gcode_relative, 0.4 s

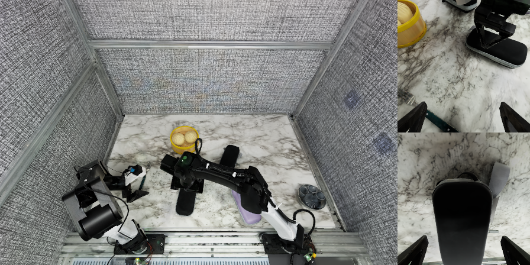R 211 112 67, 3 0 -100, -15 -99 -1, 91. L 220 308 105, 27 -74 -61, -94 -35 1, 91. Camera -121 68 877, 64 -1 -77, 0 -100 0

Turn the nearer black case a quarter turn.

T1 G91 G1 X0.1 Y0.2 Z-12.3 A-0.1 B0.0 C0.2 S92.4
T2 G91 G1 X0.0 Y0.0 Z0.0 A0.0 B0.0 C0.0 S92.4
